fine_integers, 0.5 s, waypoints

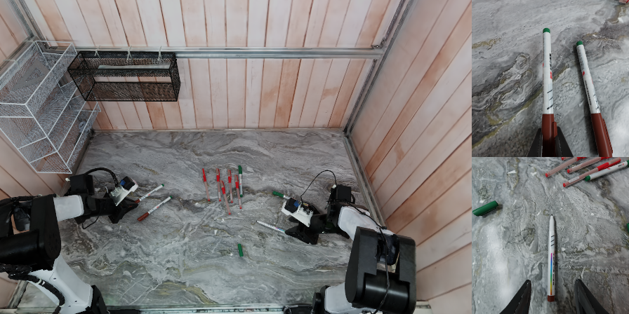R 258 -248 56, 28 64 -71, 91 -41 -2, 45. L 363 290 26, 47 -53 -70, -77 -64 -3, 12. Camera -129 -61 878, 64 -1 -77, -2 -100 0
25788,-24803,5596,-21669,-13865,-8725,4476,36313,29027,2619,23945,-11321,10186,1224

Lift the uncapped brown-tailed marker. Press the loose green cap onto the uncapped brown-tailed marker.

25785,-24784,5597,-21666,-13866,-8721,4616,35978,28848,2505,23995,-10998,9659,2654
